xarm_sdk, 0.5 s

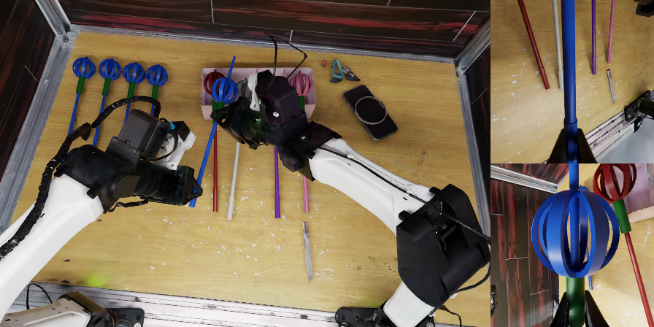R 397 50 182, 47 74 -48, -7 -51 -86, 15. L 239 92 169, 13 -53 -84, -25 -83 49, 11. Camera 1 6 846, 40 -2 -92, 0 -100 2
right.set_servo_cartesian([396.6, 49.8, 181.9, -119.0, -10.9, -26.2])
right.set_gripper_position(137)
left.set_servo_cartesian([239.1, 91.8, 169.1, 149.5, -14.2, -8.6])
left.set_gripper_position(99)

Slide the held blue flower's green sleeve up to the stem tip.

right.set_servo_cartesian([422.7, 40.9, 184.5, -119.4, -11.3, -25.7])
right.set_gripper_position(124)
left.set_servo_cartesian([214.0, 96.1, 166.6, 149.4, -14.4, -8.7])
left.set_gripper_position(93)
